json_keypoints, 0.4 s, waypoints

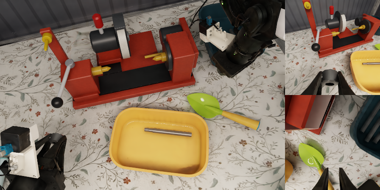R 357 -262 117, 22 3 -98, 39 -92 6, 21. L 241 168 186, 86 -35 -38, -38 -93 0, 28. Camera 61 -12 625, 48 -4 -88, -22 -97 -8
{"right": {"points": [330.4, -265.6, 234.1, 348.6, -242.6, 115.9, 364.7, -280.5, 118.2]}, "left": {"points": [137.5, 209.7, 231.0, 231.4, 145.5, 185.7, 249.6, 190.2, 185.9]}}

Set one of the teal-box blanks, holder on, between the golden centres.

{"right": {"points": [433.7, -369.1, 233.0, 459.6, -349.5, 115.6, 460.0, -391.2, 116.1]}, "left": {"points": [137.5, 209.7, 230.9, 233.8, 151.5, 185.7, 247.2, 184.2, 185.8]}}
